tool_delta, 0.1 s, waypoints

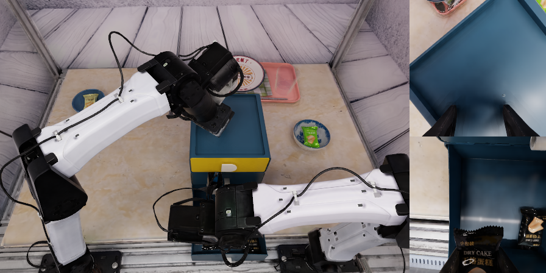R 20 633 179, -10 96 27, 99 8 6, 37. L 22 512 405, 27 89 37, 80 1 -60, 53. Camera 747, 0 82 57, 100 0 0

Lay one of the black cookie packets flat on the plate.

R505500496500502501497 L492501506499495500499
